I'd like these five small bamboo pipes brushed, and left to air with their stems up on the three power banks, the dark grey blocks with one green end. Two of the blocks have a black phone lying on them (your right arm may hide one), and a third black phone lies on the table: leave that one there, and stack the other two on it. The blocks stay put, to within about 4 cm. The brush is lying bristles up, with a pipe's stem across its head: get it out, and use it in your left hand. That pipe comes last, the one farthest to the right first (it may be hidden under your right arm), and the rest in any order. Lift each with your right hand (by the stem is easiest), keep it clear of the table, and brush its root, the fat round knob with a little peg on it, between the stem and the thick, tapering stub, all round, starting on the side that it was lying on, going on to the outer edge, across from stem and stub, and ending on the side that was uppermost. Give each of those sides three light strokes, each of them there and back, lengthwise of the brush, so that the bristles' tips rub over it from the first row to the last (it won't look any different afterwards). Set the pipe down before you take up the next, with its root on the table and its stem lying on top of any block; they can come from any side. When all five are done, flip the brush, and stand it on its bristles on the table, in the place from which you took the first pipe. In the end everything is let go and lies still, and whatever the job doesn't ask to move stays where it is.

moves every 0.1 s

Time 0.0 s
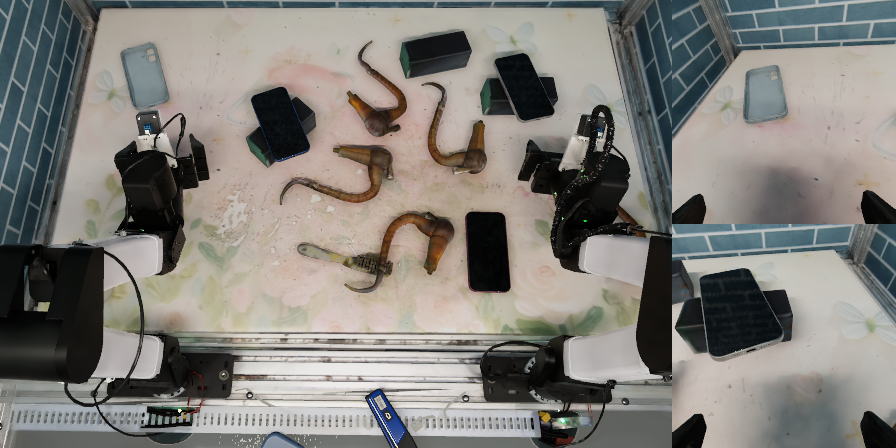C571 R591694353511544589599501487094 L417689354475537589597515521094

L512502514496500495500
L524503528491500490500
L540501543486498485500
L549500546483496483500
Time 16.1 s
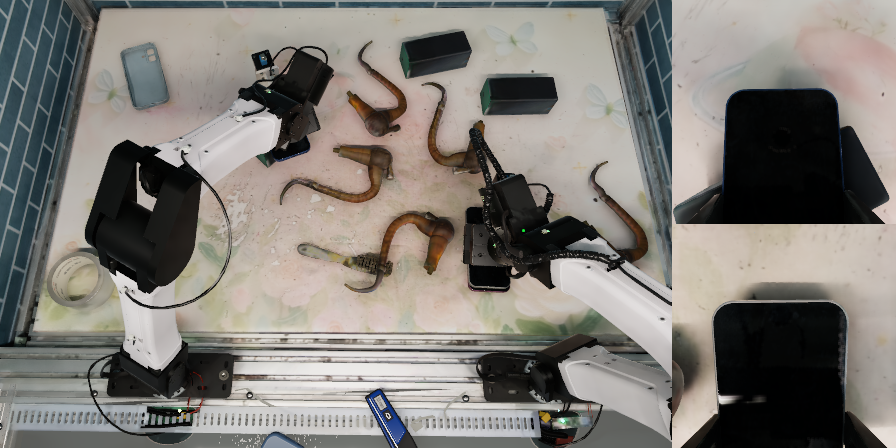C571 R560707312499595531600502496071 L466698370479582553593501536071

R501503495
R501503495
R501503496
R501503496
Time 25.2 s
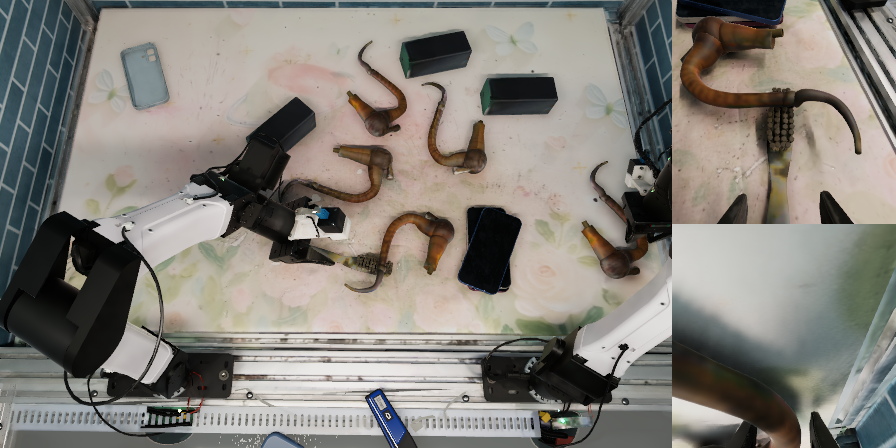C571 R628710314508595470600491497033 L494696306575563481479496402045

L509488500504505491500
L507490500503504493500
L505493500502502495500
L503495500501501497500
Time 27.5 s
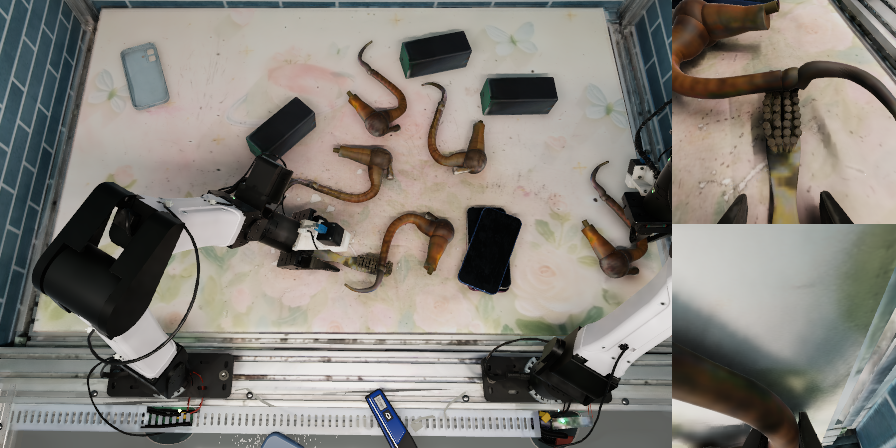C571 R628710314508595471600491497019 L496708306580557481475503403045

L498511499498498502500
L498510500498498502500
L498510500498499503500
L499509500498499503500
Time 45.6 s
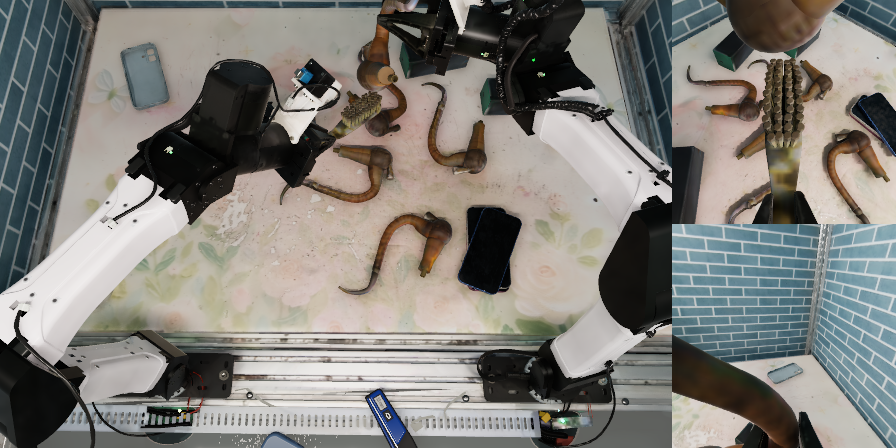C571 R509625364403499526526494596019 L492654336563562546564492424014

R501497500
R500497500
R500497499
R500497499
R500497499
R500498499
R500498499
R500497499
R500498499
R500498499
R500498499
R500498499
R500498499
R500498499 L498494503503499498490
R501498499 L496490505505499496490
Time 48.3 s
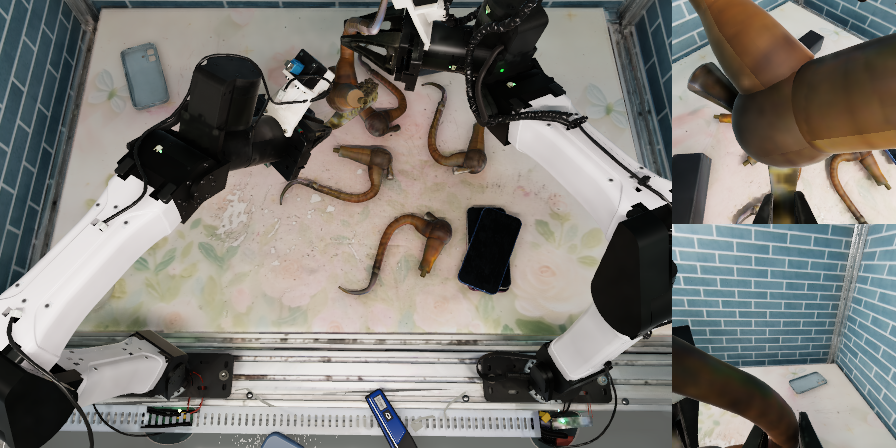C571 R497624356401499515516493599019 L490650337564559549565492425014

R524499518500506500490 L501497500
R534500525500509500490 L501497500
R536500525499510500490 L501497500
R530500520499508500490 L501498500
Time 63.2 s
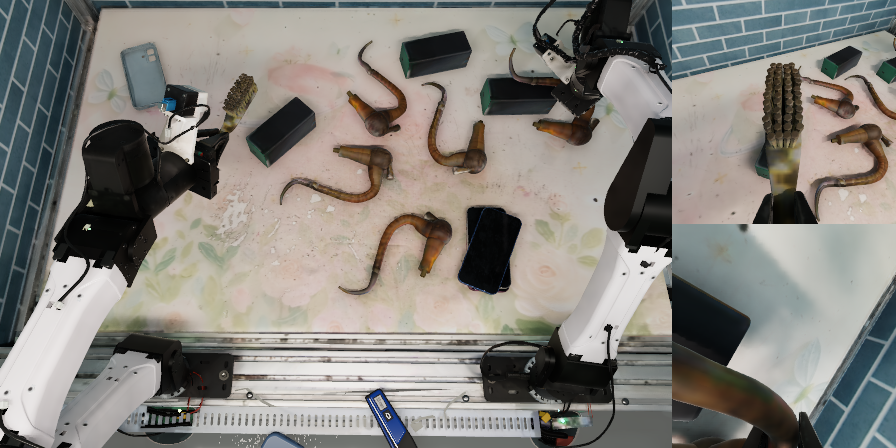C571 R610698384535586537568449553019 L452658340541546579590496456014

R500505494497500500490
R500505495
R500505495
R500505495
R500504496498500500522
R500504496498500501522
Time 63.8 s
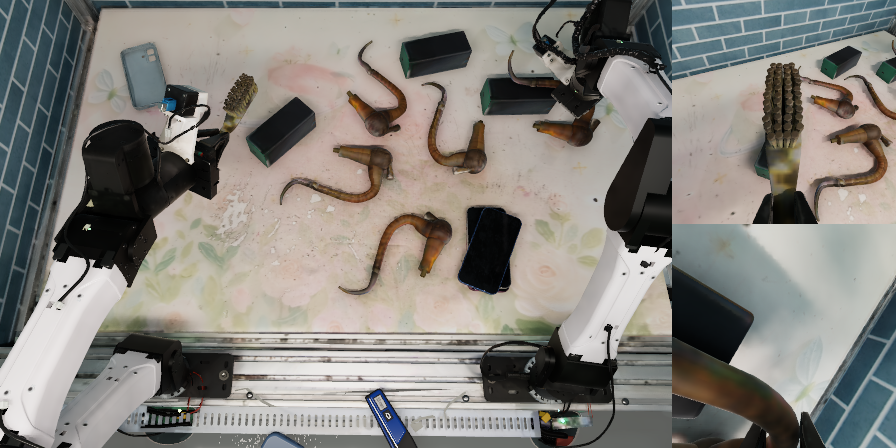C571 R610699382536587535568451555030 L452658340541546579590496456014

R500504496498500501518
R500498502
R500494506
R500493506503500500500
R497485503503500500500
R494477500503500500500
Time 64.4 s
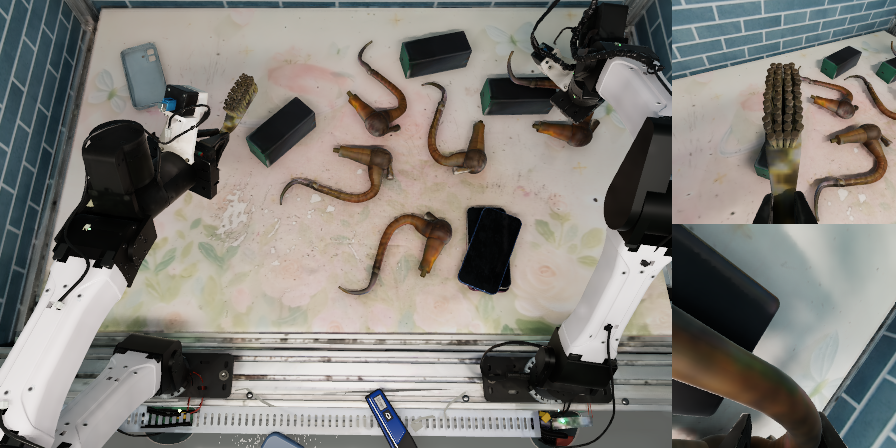C571 R610701380535588532568453556039 L452658340541546579590496456014

R488462497
R484447495503499500500
R467438497502495501500
R451435500502490502500
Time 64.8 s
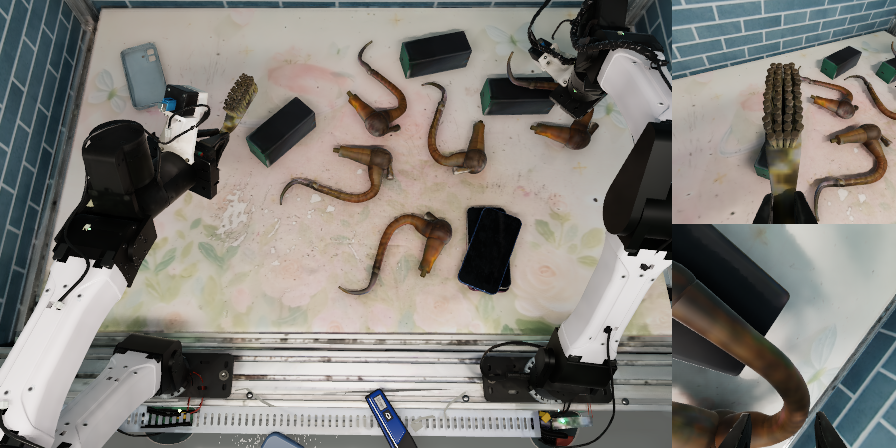C571 R605694379534589530566455560039 L452658340541546579590496456014

R430452499499485504500
R415471493495481506500
R407486485492478507500
R406491481490477508500
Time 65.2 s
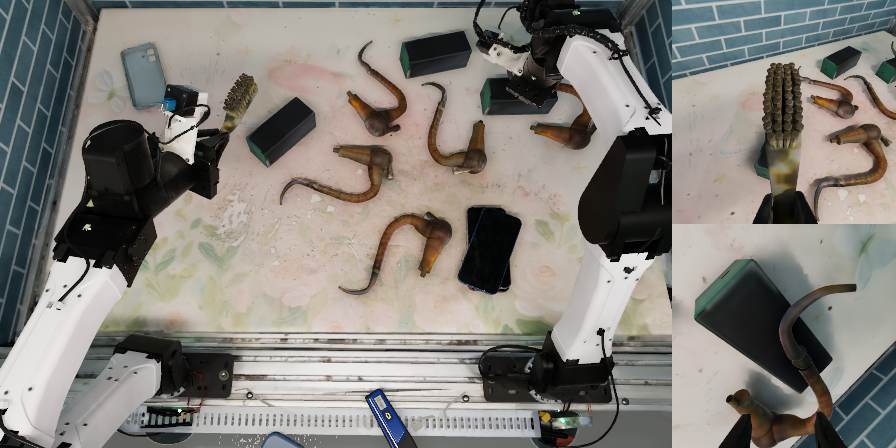C571 R579687379524592531554461575039 L452658340541546579590496456014

R409493476490477507500
R411494474489477507500
R414500466488477506500
R416503461486477505500
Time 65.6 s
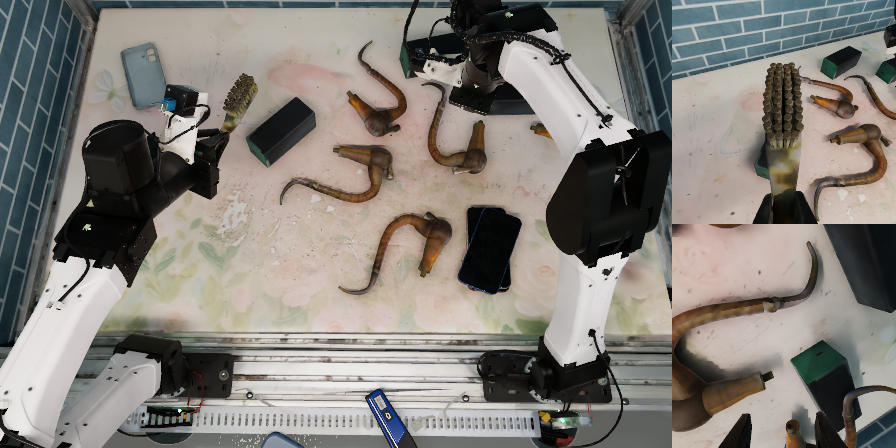C571 R550686372512596527535471589039 L452658340541546579590496456014

R419504453485477504500
R422502450485477504500
R427501443485477503500
R431500439485477503500
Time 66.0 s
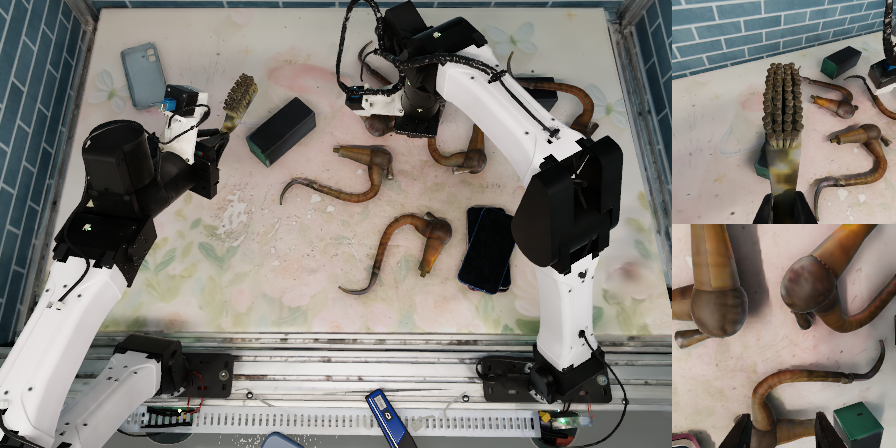C571 R524687358504598517512483598039 L452658340541546579590496456014

R438499437484478502500
R443499435484478501500
R456498444486482500500
R468498451488486500500
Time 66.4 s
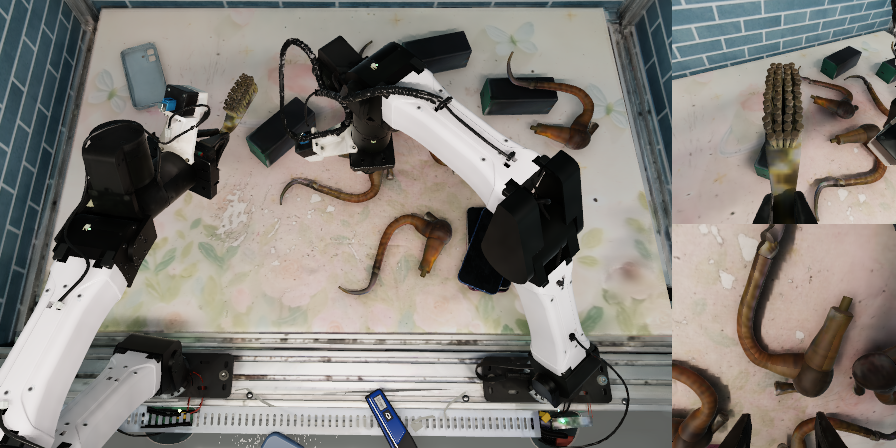C571 R505687341500600506490494599039 L452658340541546579590496456014

R484498469491492500500
R495498482494496500500
R500498491495499500500
R500498493496499500500
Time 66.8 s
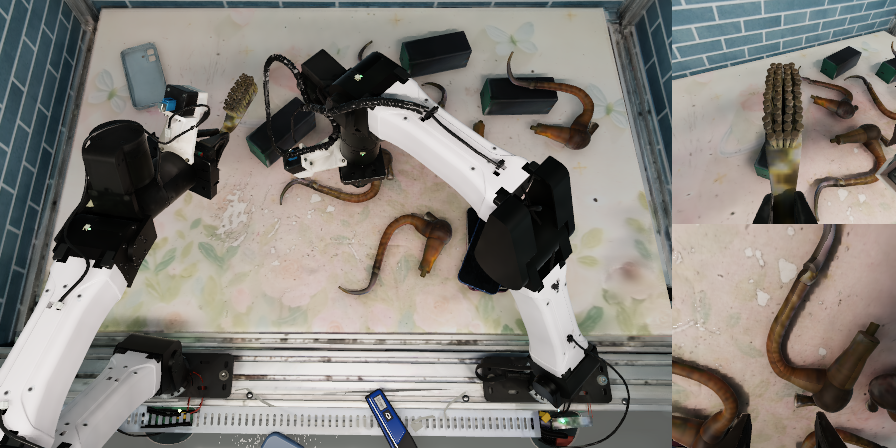C571 R503687336501600502486498599039 L452658340541546579590496456014

R500498494496499500500
R499498494497499501500
R500499495
R500499496
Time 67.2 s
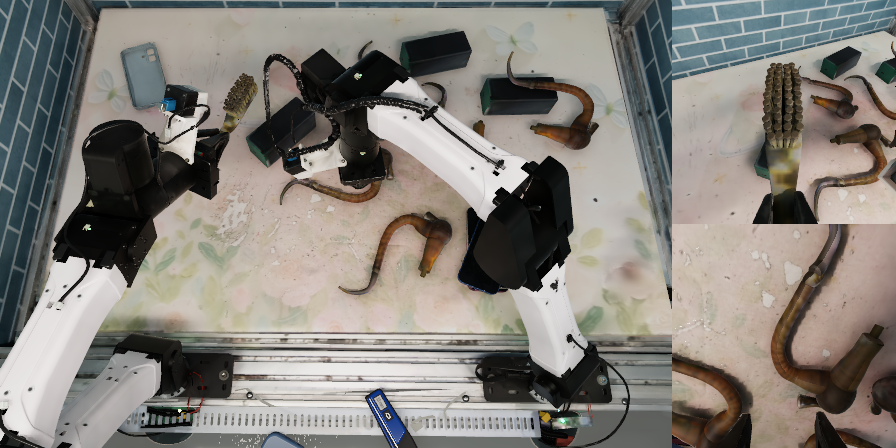C571 R502686335500600500485500599039 L452658340541546579590496456014

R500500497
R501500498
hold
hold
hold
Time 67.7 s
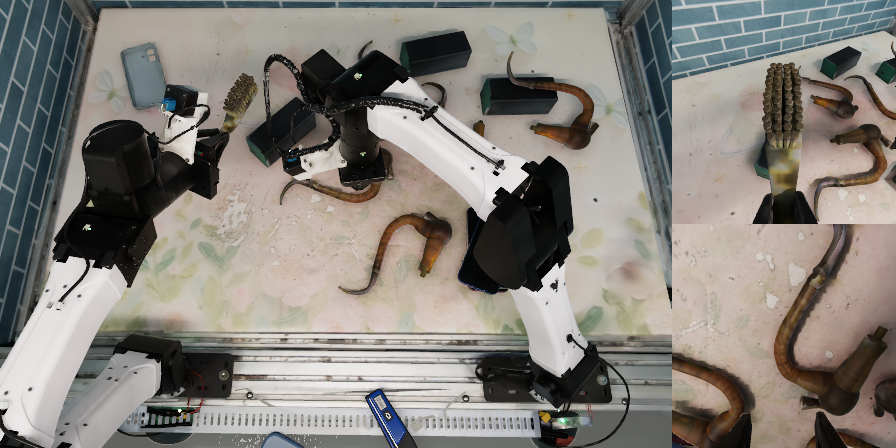C571 R502686335500600499485501599039 L452658340541546579590496456014

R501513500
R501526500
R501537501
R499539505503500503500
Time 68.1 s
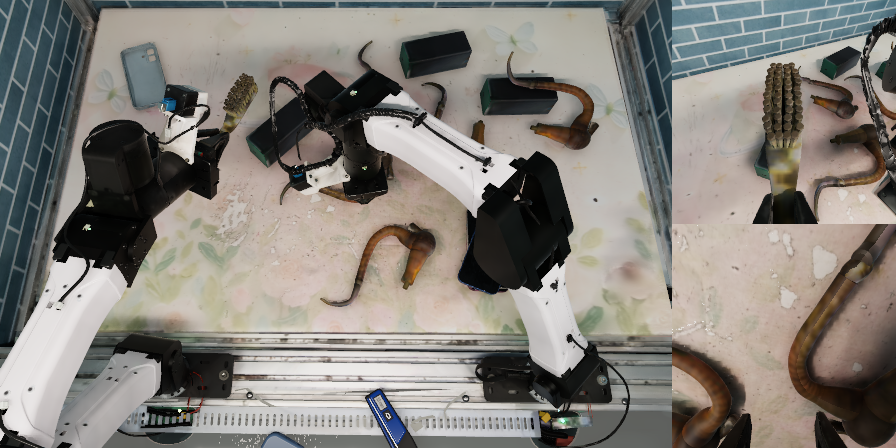C571 R505698332505600494485506599039 L452658340541546579590496456014

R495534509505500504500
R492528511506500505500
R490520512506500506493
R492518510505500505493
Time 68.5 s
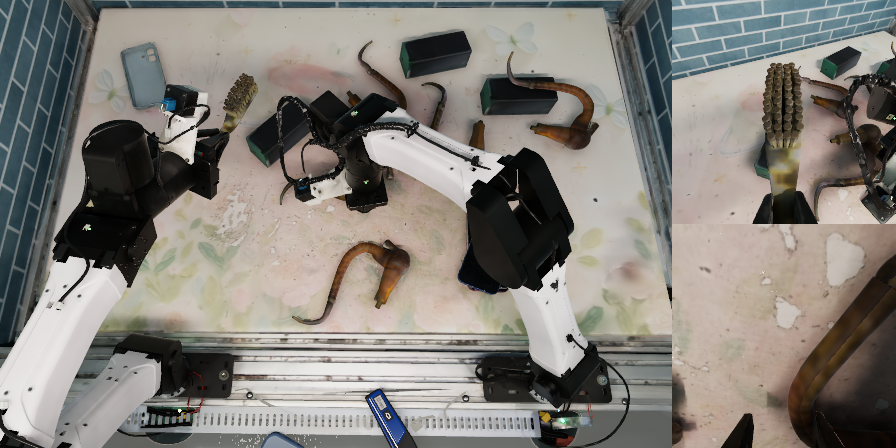C571 R505707333503600497485504599035 L452658340541546579590496456014

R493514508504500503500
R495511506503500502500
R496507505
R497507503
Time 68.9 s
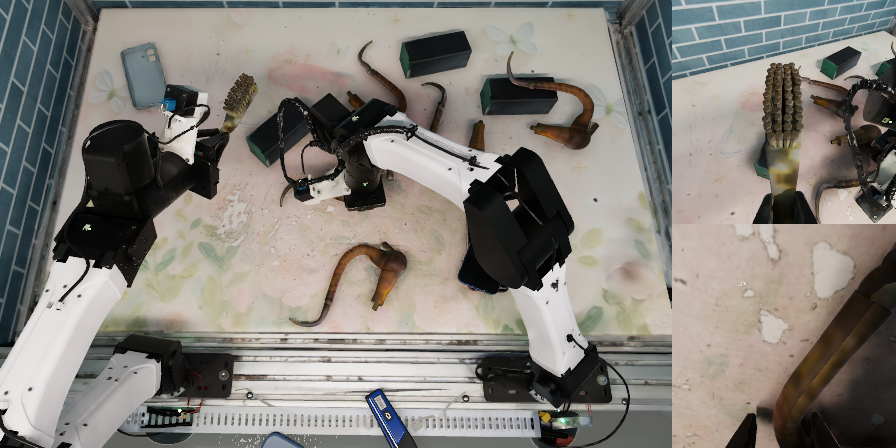C571 R504710334500600499485501599033 L452658340541546579590496456014

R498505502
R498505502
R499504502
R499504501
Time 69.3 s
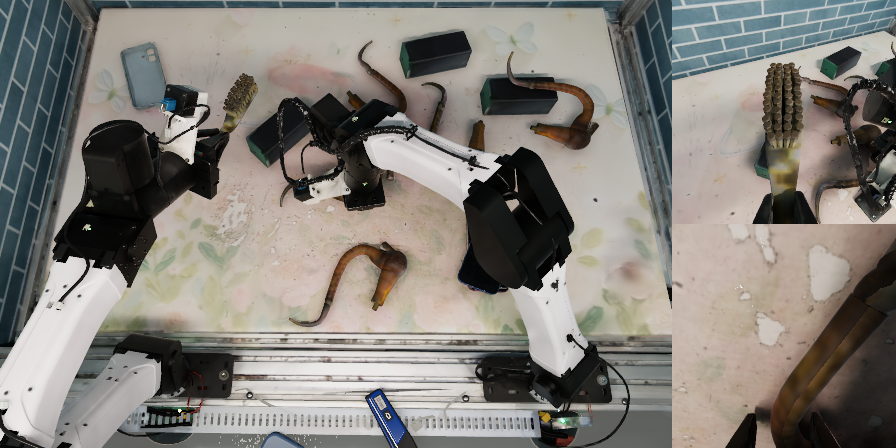C571 R504710334500600499485501599033 L452658340541546579590496456014

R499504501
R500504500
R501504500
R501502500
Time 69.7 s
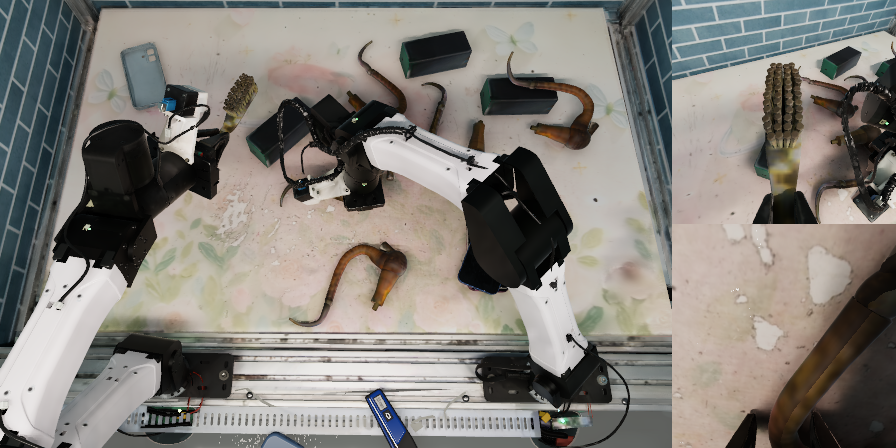C571 R504711334500600499485501599033 L452658340541546579590496456014

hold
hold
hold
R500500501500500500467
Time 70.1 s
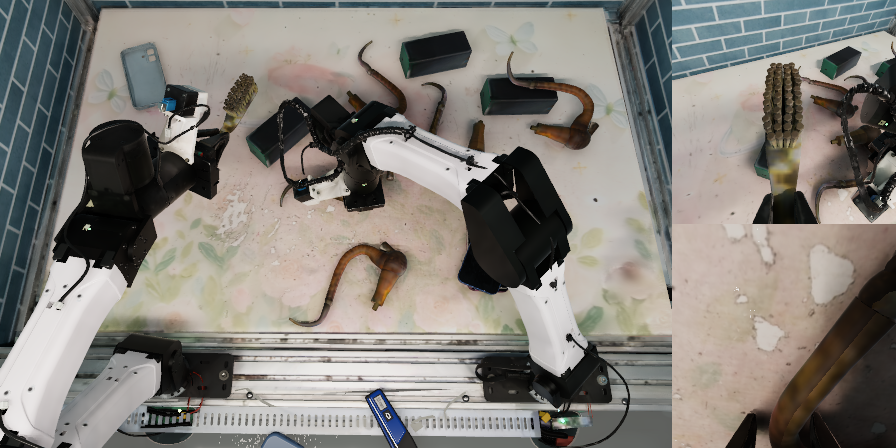C571 R504711334500600499485501599025 L452658340541546579590496456014

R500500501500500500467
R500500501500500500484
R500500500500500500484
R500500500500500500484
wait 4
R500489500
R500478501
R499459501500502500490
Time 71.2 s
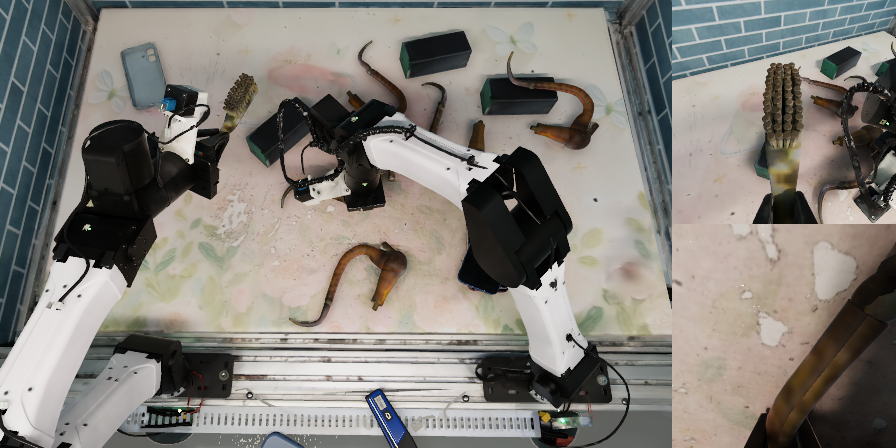C571 R504709334501600498485502599017 L452658340541546579590496456014

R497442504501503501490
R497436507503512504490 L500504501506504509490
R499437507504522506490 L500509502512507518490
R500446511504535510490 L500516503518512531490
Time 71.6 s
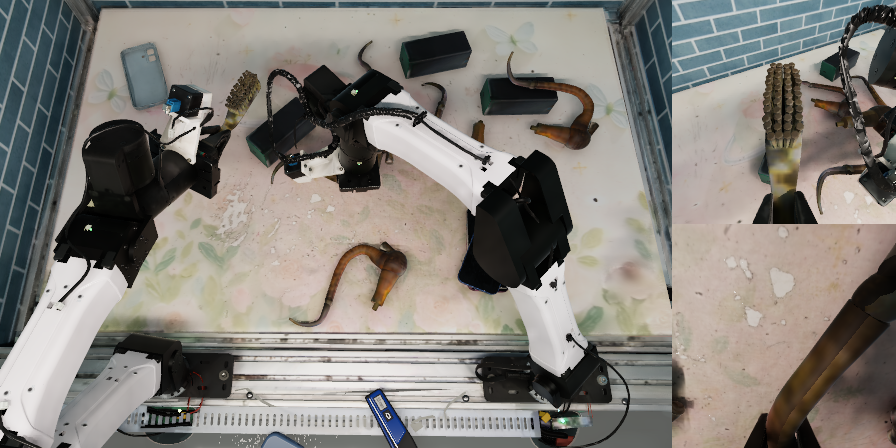C571 R502696337498600501495499600017 L453657340542543580587506451014

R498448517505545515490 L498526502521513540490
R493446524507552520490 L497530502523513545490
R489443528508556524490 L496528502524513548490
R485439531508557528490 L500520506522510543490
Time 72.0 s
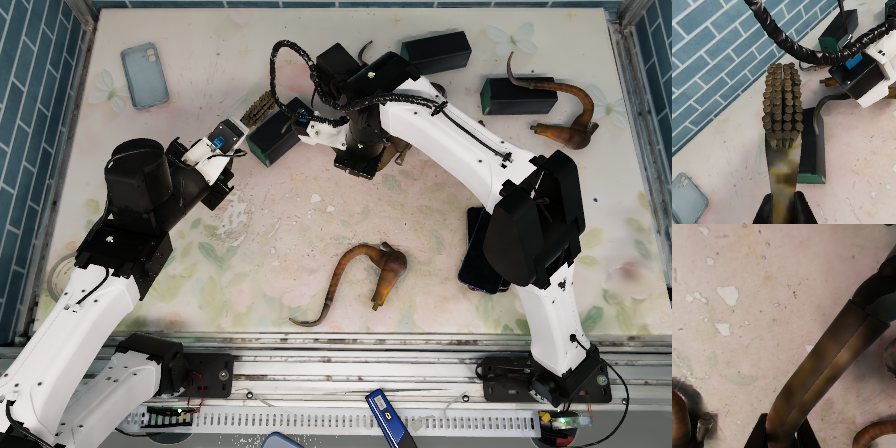C571 R503689342491599506542498591017 L455663340539540583568548444014

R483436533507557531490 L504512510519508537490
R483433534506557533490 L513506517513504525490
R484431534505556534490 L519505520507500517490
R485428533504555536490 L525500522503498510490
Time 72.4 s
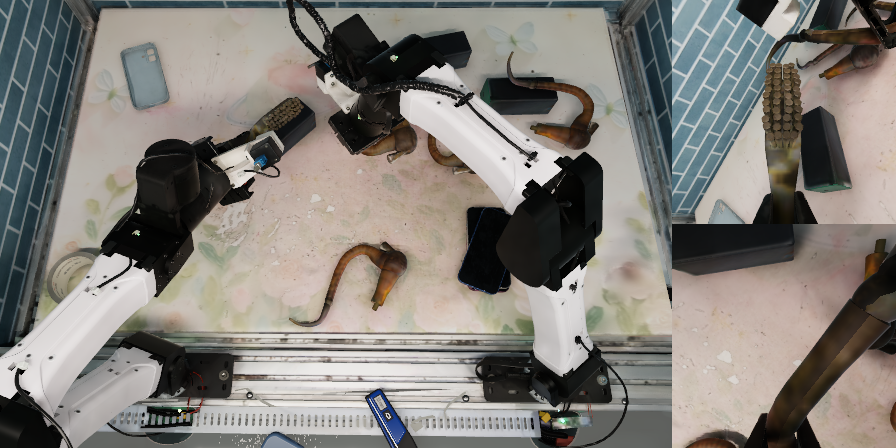C571 R501680350477596517582510556017 L463666343538540584548569445014

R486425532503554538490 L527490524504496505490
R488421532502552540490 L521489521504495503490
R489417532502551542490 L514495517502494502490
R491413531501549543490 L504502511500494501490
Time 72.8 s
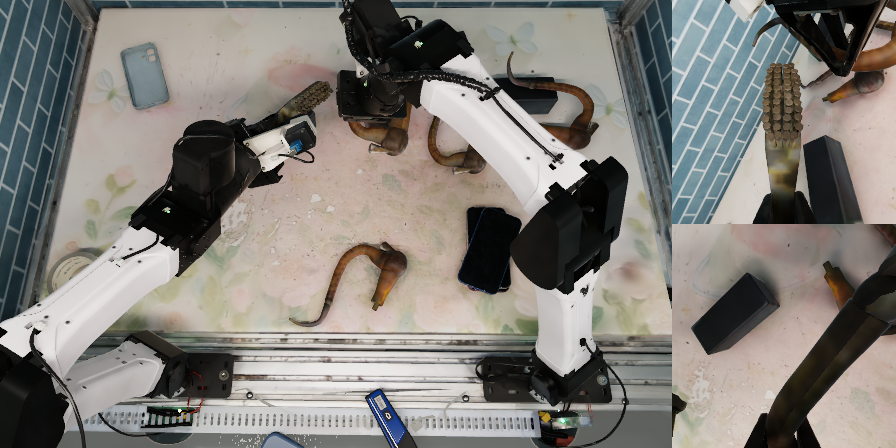C571 R500670358465589529594534508017 L472661348538538584545572448014

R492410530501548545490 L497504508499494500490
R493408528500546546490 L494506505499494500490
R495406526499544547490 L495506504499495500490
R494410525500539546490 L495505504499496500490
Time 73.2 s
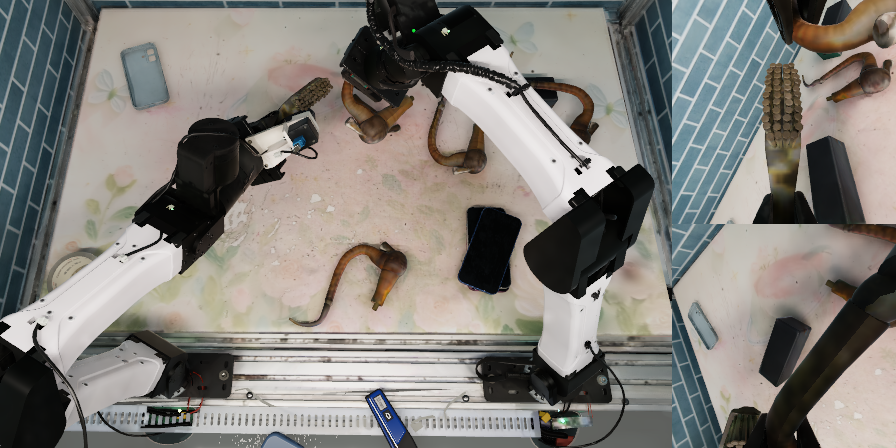C571 R499658365456579542572559464017 L472661349536537585546572449014

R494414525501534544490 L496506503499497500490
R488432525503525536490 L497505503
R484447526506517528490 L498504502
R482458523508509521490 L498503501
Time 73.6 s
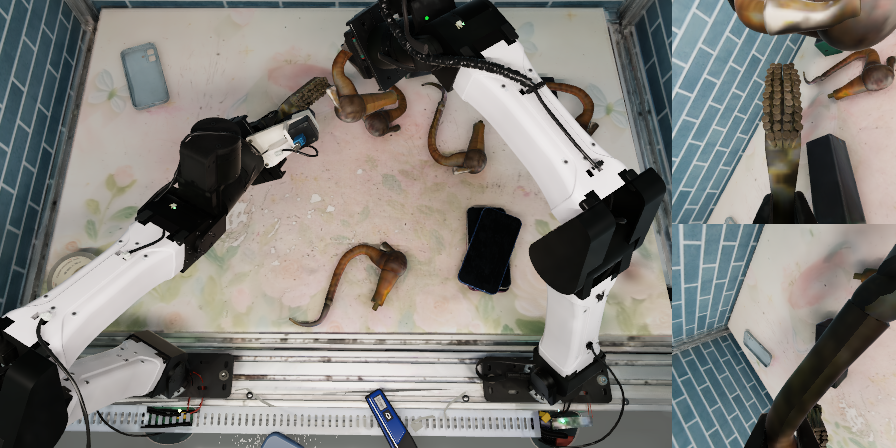C571 R498649370450570551544571445017 L472662349534538586547572449014

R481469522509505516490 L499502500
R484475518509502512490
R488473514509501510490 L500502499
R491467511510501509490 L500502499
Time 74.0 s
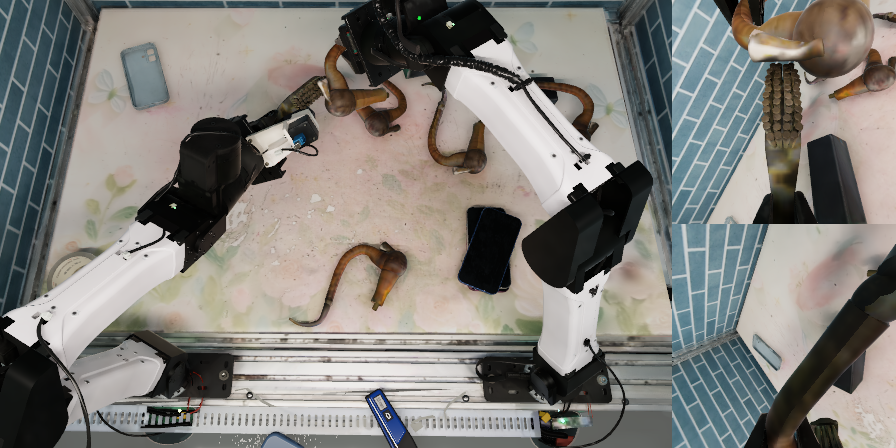C571 R496652373449569552539572443017 L472662350534538586548572450014

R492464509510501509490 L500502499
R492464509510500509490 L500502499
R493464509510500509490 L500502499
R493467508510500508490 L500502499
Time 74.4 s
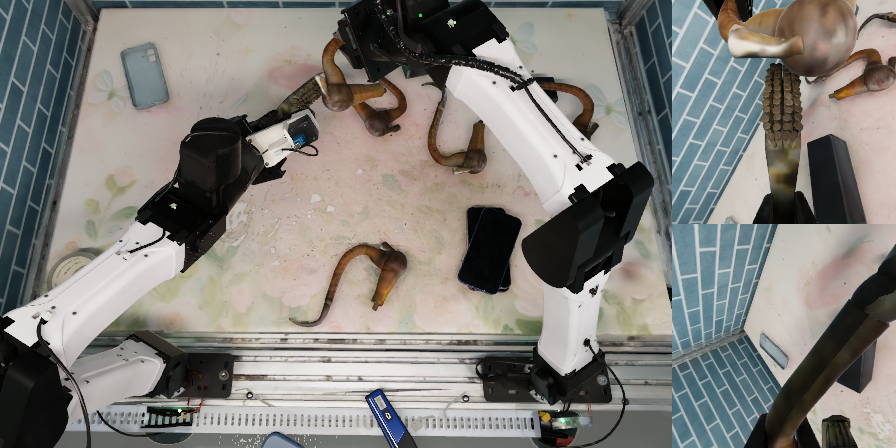C571 R495648374447565554536575445017 L472662350534538586548572450014

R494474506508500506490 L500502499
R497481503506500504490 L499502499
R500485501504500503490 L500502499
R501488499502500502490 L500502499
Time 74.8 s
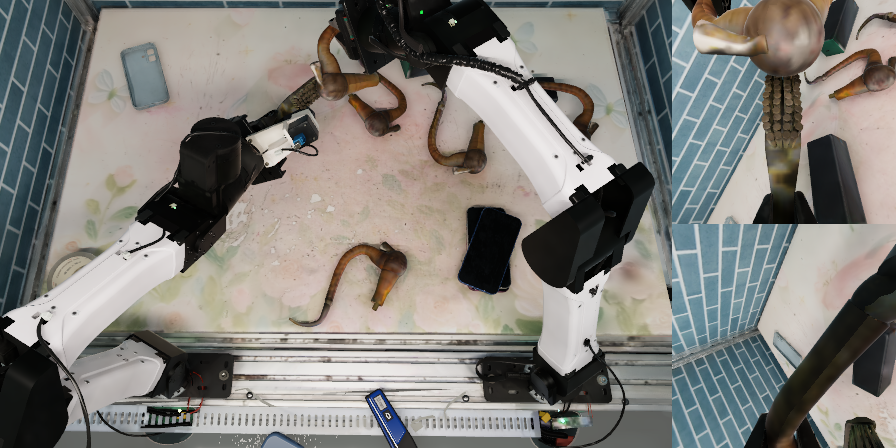C571 R493645376445561557533579449017 L472662350534538586548572450014

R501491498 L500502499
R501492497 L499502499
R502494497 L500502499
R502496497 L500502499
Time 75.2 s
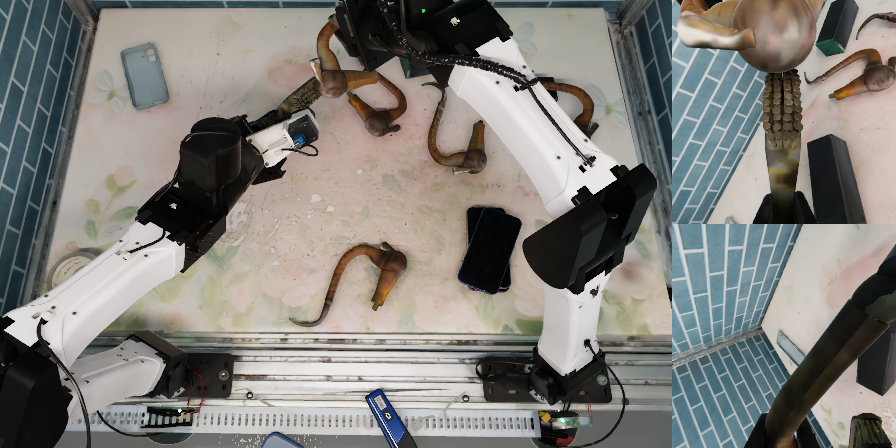C571 R493643376444559558533580450017 L472662350534538586548572450014

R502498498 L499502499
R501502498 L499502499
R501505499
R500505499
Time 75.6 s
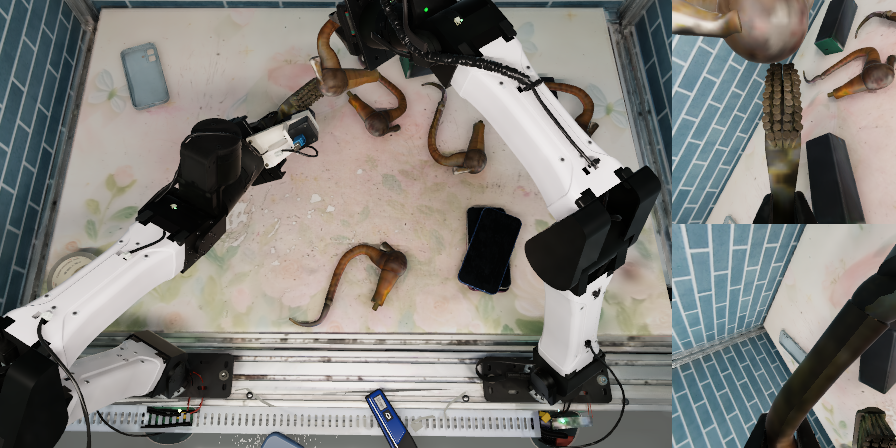C571 R494642376444559558532580450017 L472663349534538586547572449014

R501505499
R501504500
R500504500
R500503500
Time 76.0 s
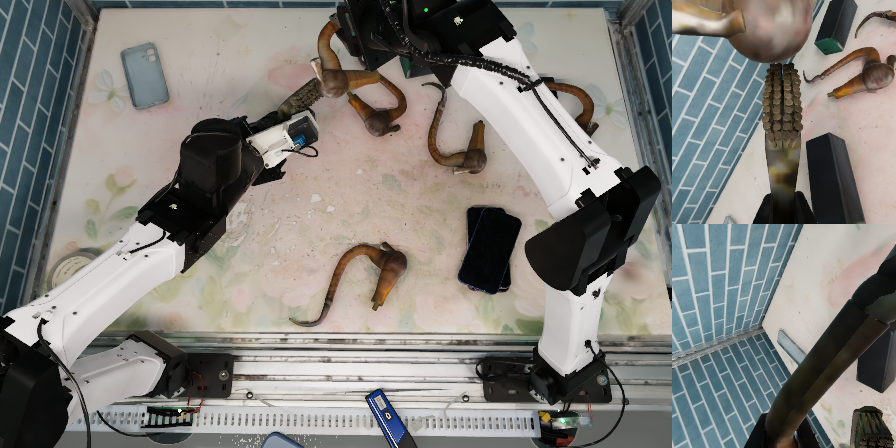C571 R494642376444559558533580450017 L472663349534538586547572449014

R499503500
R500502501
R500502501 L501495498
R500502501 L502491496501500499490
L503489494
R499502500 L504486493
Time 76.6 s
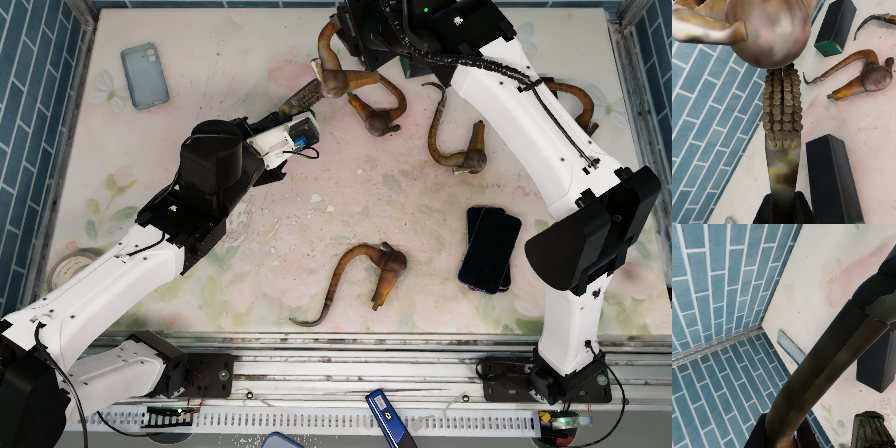C571 R494642375444559558533580449017 L472662348535537586547572449014

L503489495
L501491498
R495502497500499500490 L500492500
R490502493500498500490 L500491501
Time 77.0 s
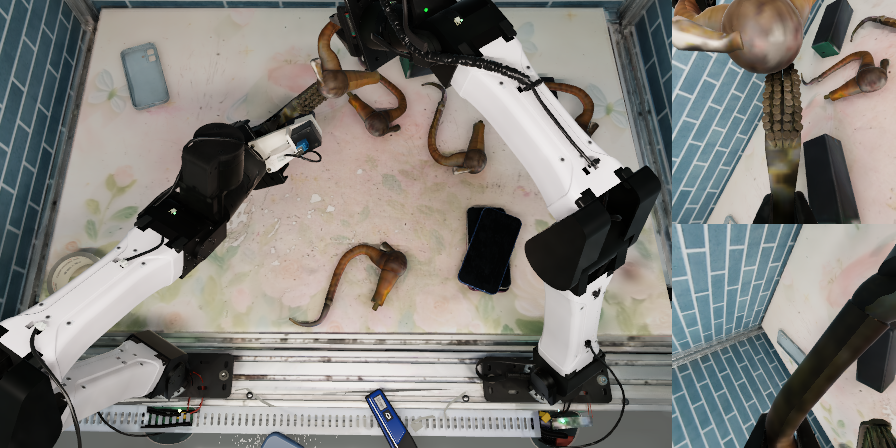C571 R494642375444559558533580449017 L473662347535538586547572449014

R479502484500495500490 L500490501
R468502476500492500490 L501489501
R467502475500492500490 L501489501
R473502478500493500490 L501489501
